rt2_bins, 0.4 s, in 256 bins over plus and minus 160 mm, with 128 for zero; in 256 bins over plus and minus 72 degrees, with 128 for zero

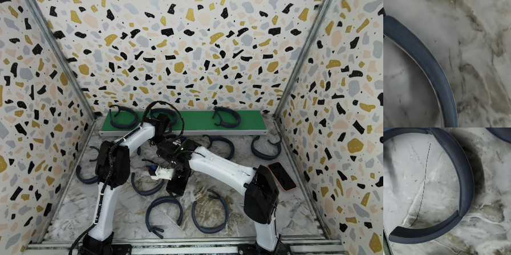R 195 37 145, -11 22 -97, 96 -23 -16, 54. L 415 75 54, -4 -35 -93, -99 -10 9, 6. Camera -144 -25 876, 68 0 -74, -1 -100 0

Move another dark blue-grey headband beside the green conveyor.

0 134 136 93 129 127 127 106 128 130 123 129 129 127 255
